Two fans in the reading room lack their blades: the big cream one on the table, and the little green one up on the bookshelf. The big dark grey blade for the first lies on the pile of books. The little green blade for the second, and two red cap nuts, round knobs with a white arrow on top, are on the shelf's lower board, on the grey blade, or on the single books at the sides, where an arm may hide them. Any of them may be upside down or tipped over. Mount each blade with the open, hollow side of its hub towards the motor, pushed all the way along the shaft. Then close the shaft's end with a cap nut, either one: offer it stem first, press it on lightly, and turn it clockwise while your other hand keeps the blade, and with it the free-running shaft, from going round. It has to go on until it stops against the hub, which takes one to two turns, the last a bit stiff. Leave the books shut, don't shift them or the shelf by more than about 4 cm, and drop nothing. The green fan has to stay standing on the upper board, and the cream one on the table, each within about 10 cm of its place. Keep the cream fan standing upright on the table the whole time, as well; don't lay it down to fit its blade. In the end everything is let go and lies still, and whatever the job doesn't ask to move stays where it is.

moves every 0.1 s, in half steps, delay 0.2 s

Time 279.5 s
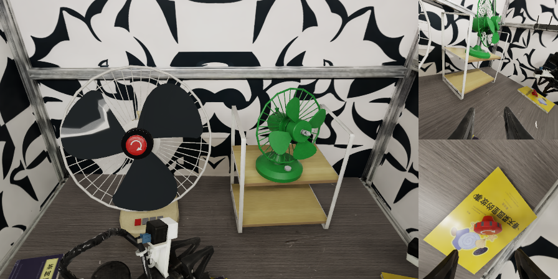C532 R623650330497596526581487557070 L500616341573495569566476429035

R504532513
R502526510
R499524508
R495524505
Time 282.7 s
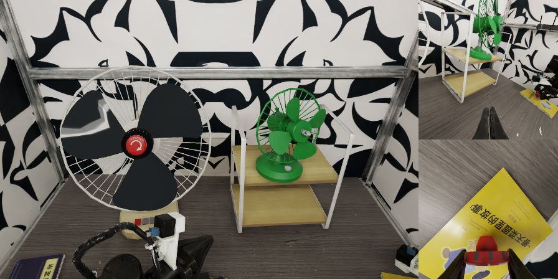C532 R622655333497596528582487556049 L503615346571494570567476430000

R461402537518496489490 L535480527509496490500
R463402536518498489490 L535478527509496490500
R463404536520500489490 L533478527509496490500
R480424528514502489490 L523486516507496493500
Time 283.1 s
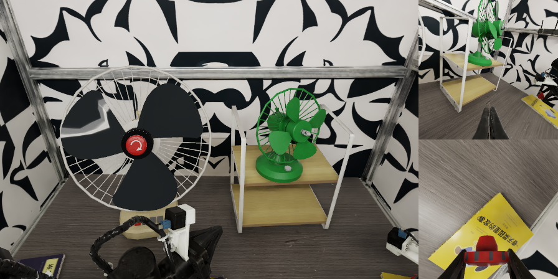C532 R614644338498594534578480559049 L509613351570489571567476430000

R480424528516502489490 L523488516507496493500
R479418530518502489490 L525488518507496491500
R465404536522500488490 L534484523507496491500
R479414532520500489490 L525488516505498493500
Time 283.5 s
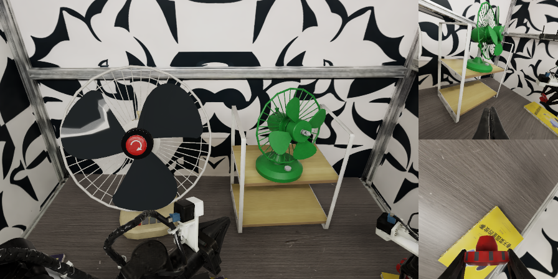C532 R608637342500593538576476560049 L512611355568485572568476431000

R481412532522502488490 L525488514507498493500
R479412532520502489490 L525490518507496493500
R465402536524500488490 L533490525507496491500
R477412532523500490490 L525492516505498493500
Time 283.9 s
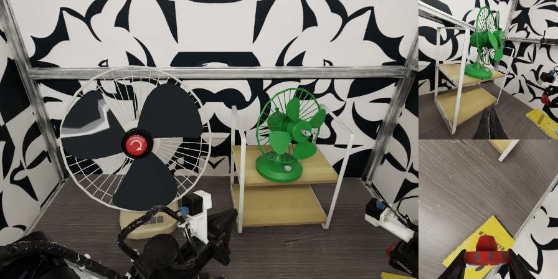C532 R602628346502590543574470560049 L516609358566481573569476431000

R481408530525502490490 L525492514507498493500
R479406530525504490490 L527492516507498493500
R468396538528502487490 L536492522509496490500
R477408530527502490490 L527496514505498493500
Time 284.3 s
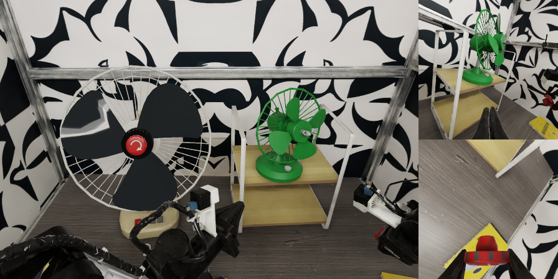C532 R595620350503588548571464560049 L520608362564477573569475432000

R481404530529504489490 L527496514507498493500
R479402530529504489490 L527496516507498493500
R470388537533502489490 L534494525509496490500
R477402532529502491490 L527500514507498495500
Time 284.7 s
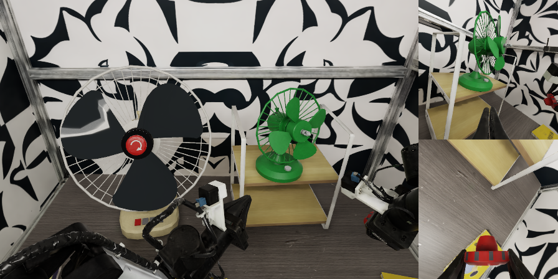C532 R589612354505584554568458560049 L524606366562472574569474432000

R481404532529504493490 L527500514507498495500
R479404532529506493490 L529500515509498492500
R466392538531502491490 L536500522511496492500
R477408534527504493490 L529506514507498495500
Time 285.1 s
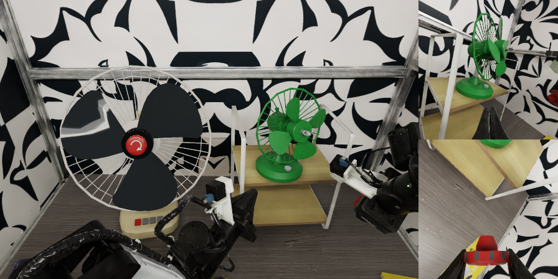C532 R582603357506579561565451558049 L528605371559467574569474433000

R479412534527504493490 L526508512508498497500
R479414534527506493490 L527504514509496494500
R466400540531504493490 L534502521511496492500
R475410534530504495490 L526508512508498497500
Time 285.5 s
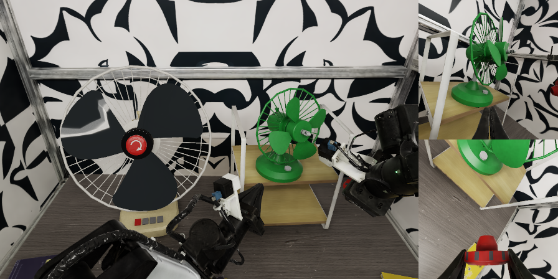C532 R576594361506574567562444555049 L532605374557462573569473433000

R479408534530506495490 L524508510
R481410534530506495490 L520504509502498502500
R474406539532506495490 L522502513
R477410534530504495490 L522512513501498504500
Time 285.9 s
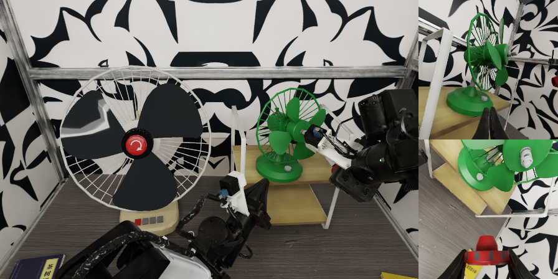C532 R569586365506569572559439553049 L535603377554457572569473432000

R492424528526508498490 L520526509497500507500
R501436532522508498490 L520530509497500509500
R502448534520508501490 L520528509495500509500
R500452536520508501490 L520524511497500509500
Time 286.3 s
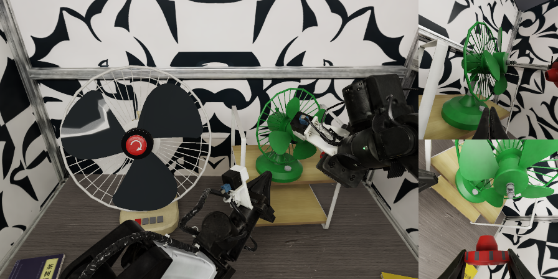C532 R564581368506565576557435551049 L537601379553455572568473432000

R498454535520506501490 L520522511497500509500
R498446535523506502490 L518524509495500509500
R498440535525506502490 L518528509495500509500
R498438537525506504490 L518528509495500509500
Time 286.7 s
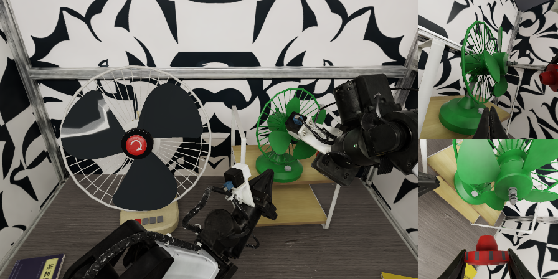C532 R563583370507566575556435552049 L538599380553454571568473432000

R498438537525506504490 L518526509495500509500
R501438532525506504490 L515528508495500509500
R502438526525506504490 L513528506495500509500
R504438522525506504490 L513530504495500509500
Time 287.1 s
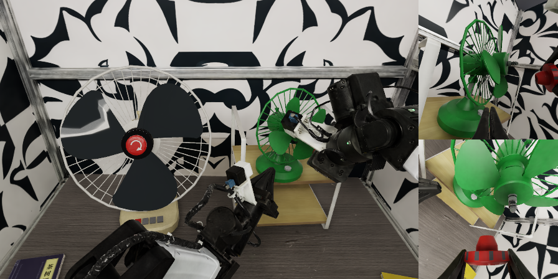C532 R562583373508566575556435552049 L539599381553454572568473432000

R504438522525506504490 L511530504497500509500
R506438521525506504490 L511528504497500509500
R506438521525506504490 L511526502497500507500
R503444520523506504490 L508516501
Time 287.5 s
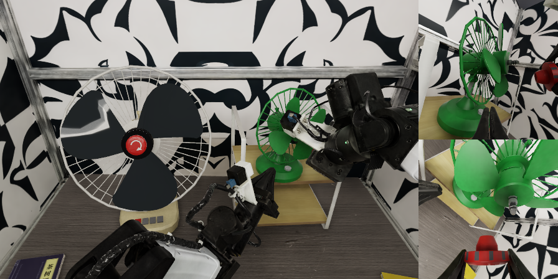C532 R562583373508565575556435551049 L539601381553456572569473433000

R504460513517504503490 L504504499
R503478508510504500490 L504496497
R500490502 L501496496
R500494500 L501496496
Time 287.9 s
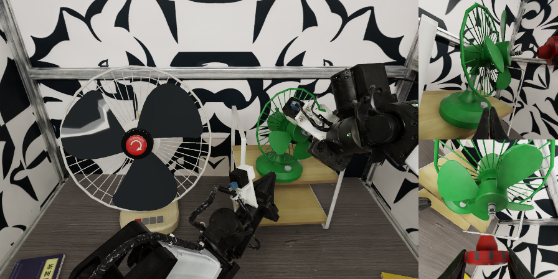C532 R562577376509558581558431543049 L540603382554458573570474433000

L501498496
hold
hold
hold
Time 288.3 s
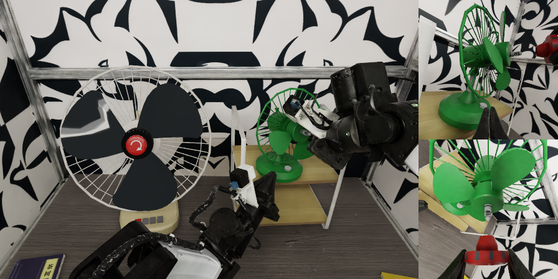C532 R562576376510557582558430542049 L540603382554458573569474433000

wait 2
R499502504 L512488510
R497504509 L526478520
R496508515 L535470531500502502500
R495512519500500500490 L538478534
R495516519 L529500528495502507500
R495518519 L527512528493502507500
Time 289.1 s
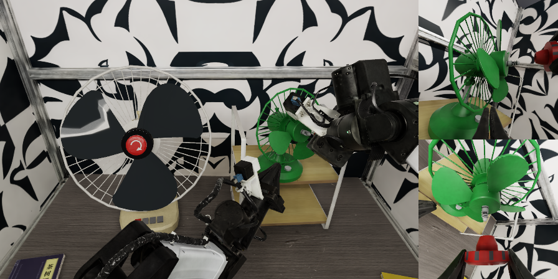C532 R562575377509556582558430541049 L544596385553454571568474432000

R495516519 L523518531493502509500
R495516519 L523512531493500507500
R495514517 L514508524495500505500
R497512517 L511506520495500505500
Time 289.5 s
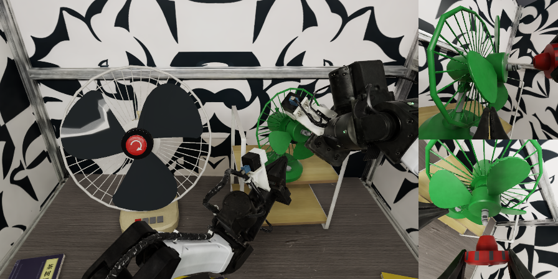C532 R562576378509556582558430541049 L548595388555455571568475431000

R496510515500500500490 L508508521495500505500
R496510515 L510506523
R496510515 L510506525
R497512517500500500490 L512506524
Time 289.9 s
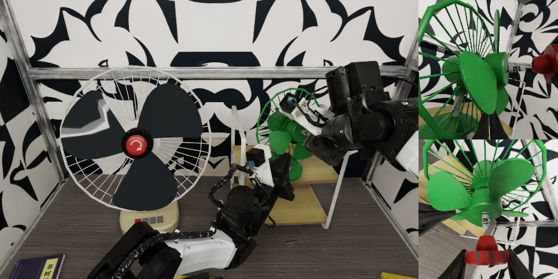C532 R561576379509556582558430541049 L550594389555456571568475431000

R496514515 L510508521
R496512513 L505512515
R498512511 L502514512
R497514509 L500512510
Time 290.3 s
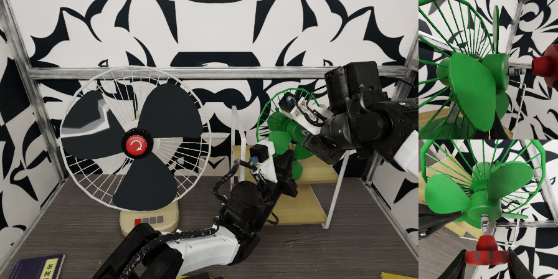C532 R561576380509555583558430540049 L552593391556456571568475431000

R497514509 L500510510
R497514509 L500510510
R499514506 L499508508
R499512504 L497504509
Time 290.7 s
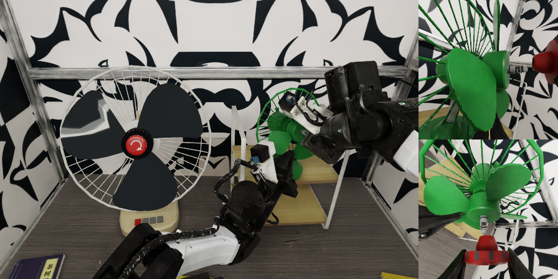C532 R561576381509555583558430540049 L552594391556458571568475431000

R500506502 L495500507
R500506500 L495496505
R500506500 L496496501
R500506500
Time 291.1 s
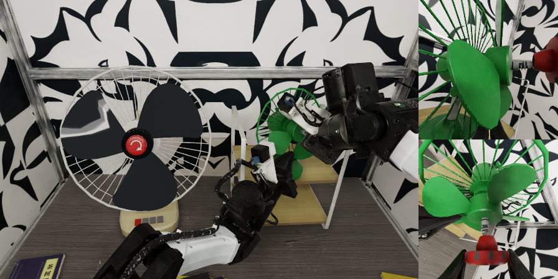C532 R561577381509555583558430540049 L552595392556459572569475432000

R500506500 L502498498
R502506500 L502496498
R500506500 L500498498
R500506498
R502506500
R502504500
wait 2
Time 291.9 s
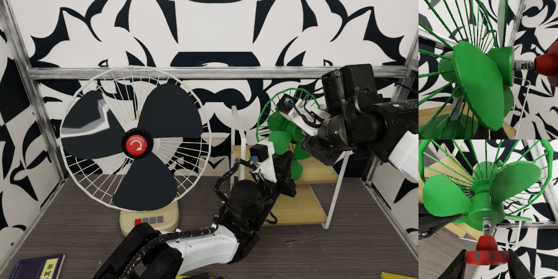C532 R561578382509556582558430541049 L551595392556459572569475432000

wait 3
R502500500
R502502502
R499502504
R495502509
R494502513
R495502517
R495496517
R493500517
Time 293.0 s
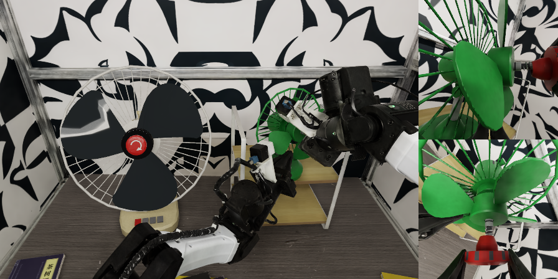C532 R561579383510556582558430541049 L551595392556459572569475432000

R491502520
R500500500
R500500500
R503498493
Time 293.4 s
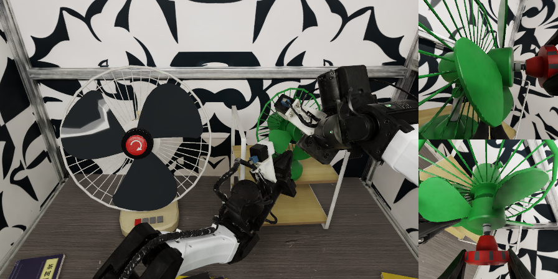C532 R560579385509555583558429540049 L551595392556458572569475432000

R501498494
R500498498
R496498501
R494500503
R495502507
R497502507
R497502505
hold
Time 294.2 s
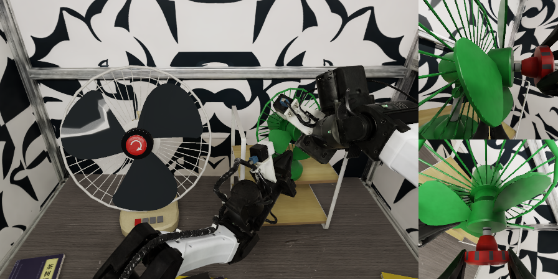C532 R560579385509555583558429540049 L551595392556458572569475432000

hold
hold
hold
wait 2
R501500496
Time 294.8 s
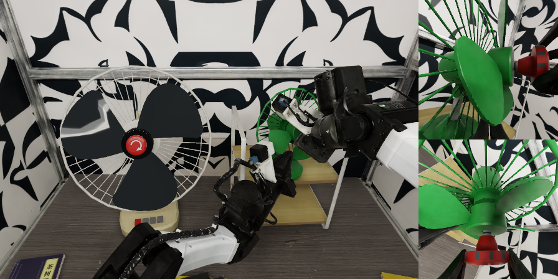C532 R559579386509555583558429540049 L551595392556459572569475432000

R501500496
R501500496
hold
R501500496500502500536
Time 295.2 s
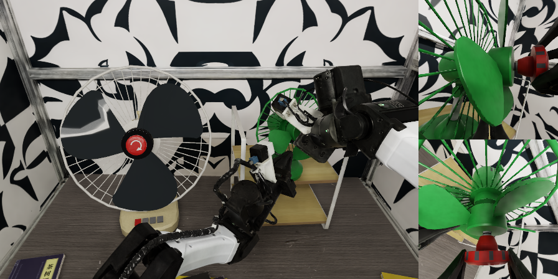C532 R559579386509555583558430541049 L551595392556459572569475432000

R501500494500502500536
R501498494500500500524
R499496496
R499496496507494503500
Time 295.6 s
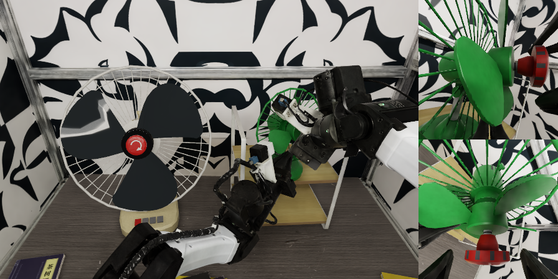C532 R560579386510556582558430541083 L551595392556459572569475432000

R499494494511488506500
R499494494520478511500
R497480492529470517500
R495462497540464522500
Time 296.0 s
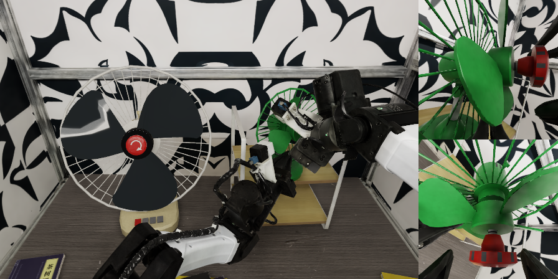C532 R560583385507557582558431543083 L551595392556459572569475432000

R486450502546458523500
R479448508551452524500
R473452510551450524500
R471452509550452522500
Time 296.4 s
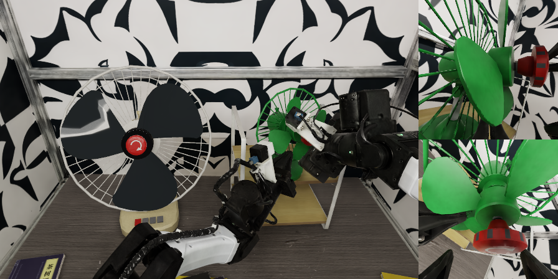C532 R562585384491547588560433543083 L551595392556459572569475432000

R468448505548454518500
R469444499552452473500
R475442494561450427500
R478448489565452390500
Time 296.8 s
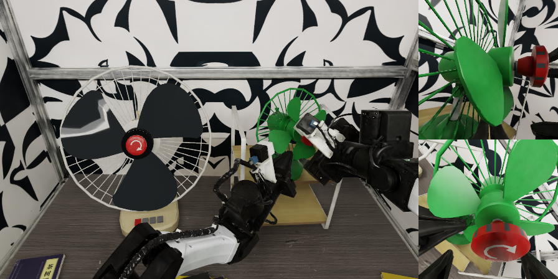C532 R561585387472533590558431543083 L551595392556459572569475432000

R486462488566454370500
R492472487566458359500
R494474487567458355500
R494474487553468394500
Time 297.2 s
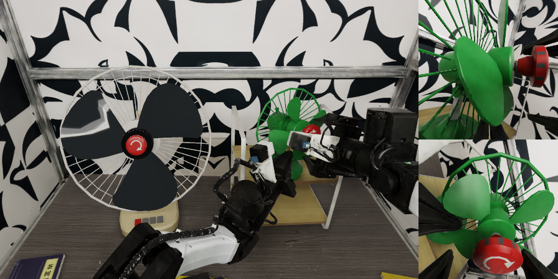C532 R559582387467527590504405530083 L551595392556459572569475432000

R493476485538476433500
R493478485525484466500
R493480485517490481500
R493480485514492489500
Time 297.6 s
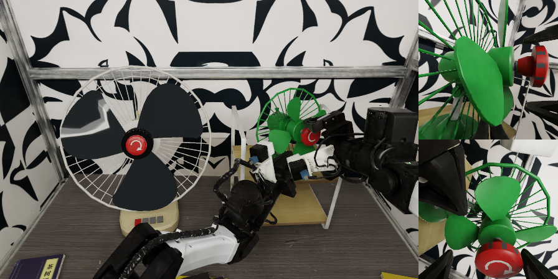C532 R559581387466526590461409512083 L551595392556459572569475432000

R496480487513494494500
R496480488512494496500
R497484494508496499500
R500492498
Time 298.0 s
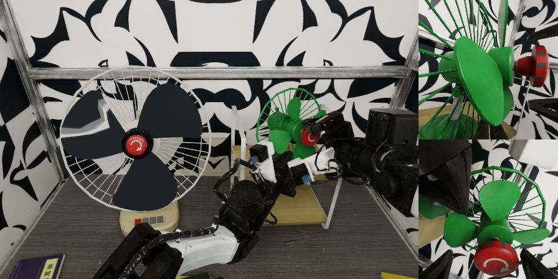C532 R558579386465523591457410506083 L551595392556459572569475432000

hold
R502506502
R502506502
R500504500
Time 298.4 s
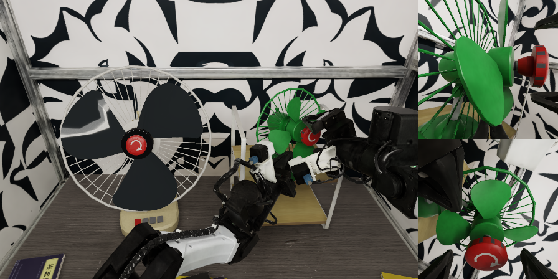C532 R558578385464522591457410504083 L551595392556459572569475432000

R500504500
R500504502503498504460
R499504504507494505460
R499502504507494505478
R501502504503498506494
R501502504496502503494
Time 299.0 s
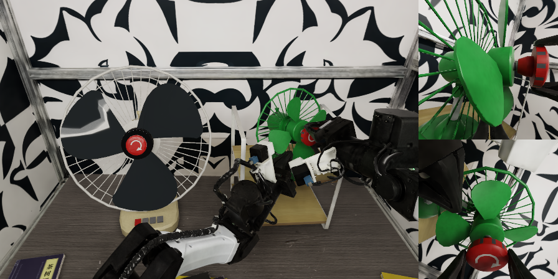C532 R558578385462519591458409501049 L551595392556459572569475432000

R501502504492506499494
R501502504474514541505
R501502504457524584500
R503502506443530621500
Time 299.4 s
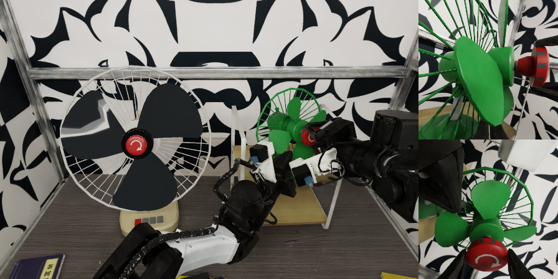C532 R558578385462519590461408502049 L551595392556459572569475432000

R503502506436534640500
R501504506432534651500
R501502506432536655500
R501504508431536657500
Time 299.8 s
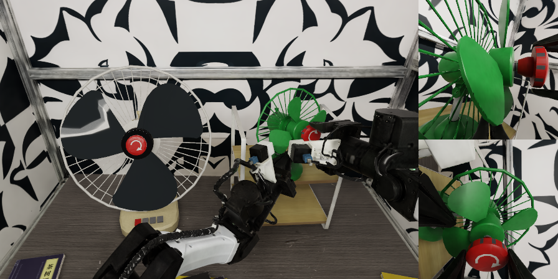C532 R558578386463520591528409531049 L551595392556458572568475432000

R501504508431536659500
R501504508431536659500
R501504508429536662500
R501504508429536662500
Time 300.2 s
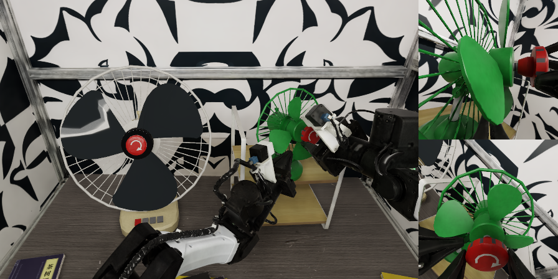C532 R559578386463520591579455542049 L551595392556458572568475432000

R500500500500500500500 L504506501
R500500500500500500500 L509518505495500507500
R496500499504496487500 L515524506491500510500
R502500502497504507500 L515524504493502507500
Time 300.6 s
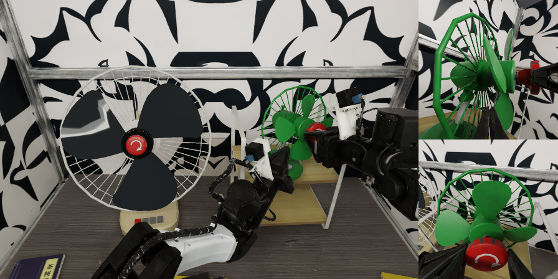C532 R560578386466519592592487537049 L549592392553454571568474432000

R503498504499504506500 L518526501491502510500
R503498504499504506500 L519526503491502510500
R499498506497504505521 L518524501491502510500
R497498509494502503521 L518524501493502509500
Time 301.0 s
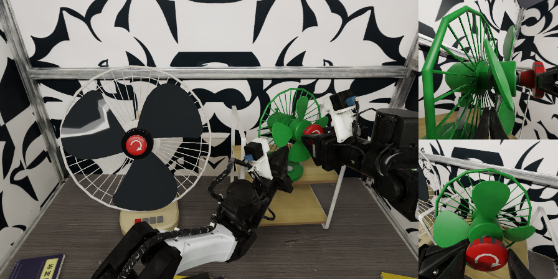C532 R560578386465519592592487538049 L549592393553453571569474432000

R499498508497500496514 L514514498497502505500
R499498508500500490500 L498492498
R500498510515492453500 L488484502507498493500
R500498510529486416500 L486482502507498493500
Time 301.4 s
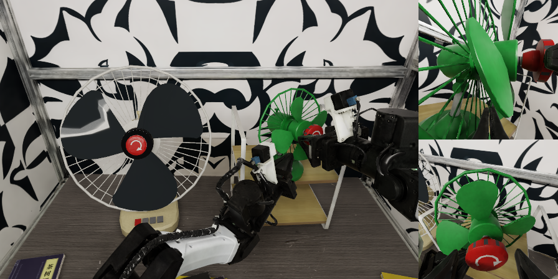C532 R560578386465519592592488537069 L553597393557462573569475432000

R502498510538480386500 L486482502507498493500
R502500510544476371500 L490484500507498493500
R499502508547474365500 L492486499505500493500
R500504510548474362500 L494492501
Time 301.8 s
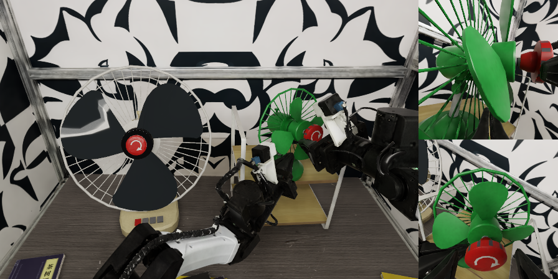C532 R560577386465519592575446540069 L552596392557460572569475432000

R502506510548474360500
R502506510550474360500 L499504504
R502506510550474360500 L499508504
R502506510549474358500 L501510504
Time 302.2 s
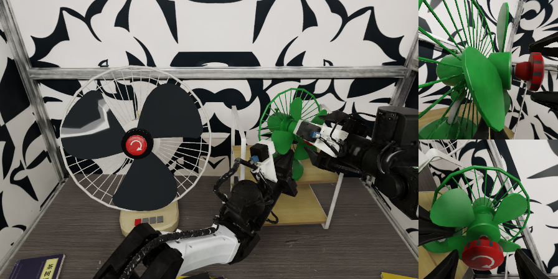C532 R560577386465519592521406527069 L552594392556457571568475431000

R500506510536482397500 L501512504
R500506510521490434500 L501512504
R502506510508496464500 L502510502
R502506510503498479500 L502508502
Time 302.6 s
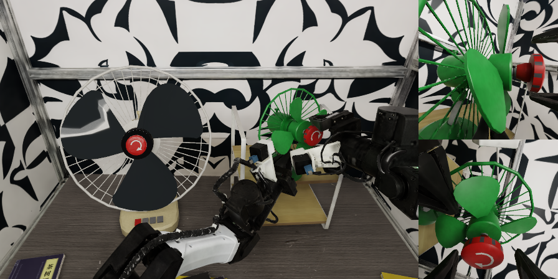C532 R560577386465519592468406507069 L551594392556457571568474431000

R499506508500500488500 L502506500
R500506510499500492500 L502504500
R499506508497500494500
R499504506
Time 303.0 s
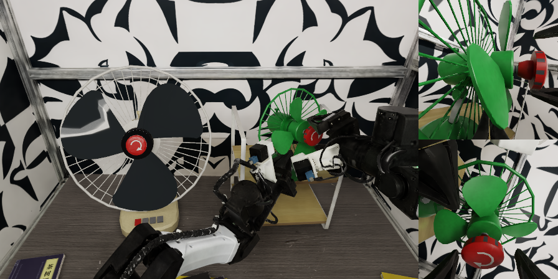C532 R560577386465519592461408505069 L551594392556457571568474431000

R498504502
hold
hold
hold
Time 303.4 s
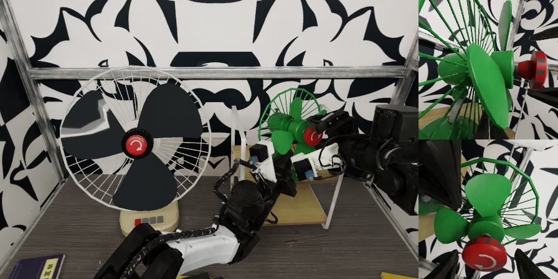C532 R560577387466521591459409506069 L551594392556457571568474431000

hold
hold
hold
R500500500507492505474
R500502500511484508474
